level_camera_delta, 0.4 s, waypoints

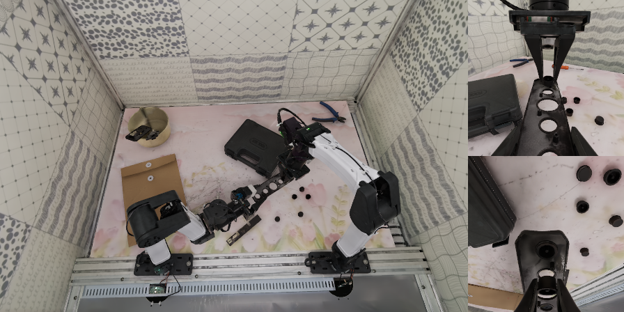R 164 837 408, -20 98 -7, 57 5 -82, 20. L 68 848 347, 82 7 57, 57 5 -82, 49. Camera 977, -2 86 51, 100 2 0

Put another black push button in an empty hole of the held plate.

R496510498495501501496 L500500500500501500476
